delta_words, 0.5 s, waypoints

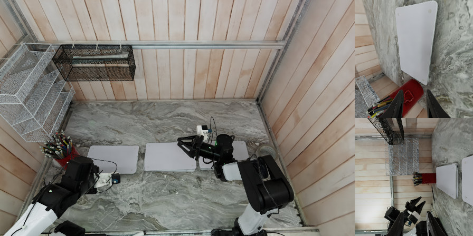R 14 723 456, -93 3 37, 2 100 -3, 29. L -322 769 343, -1 75 67, 1 67 -75, 32. Camera 908, 0 78 63, 100 0 0

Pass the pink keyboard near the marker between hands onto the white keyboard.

done
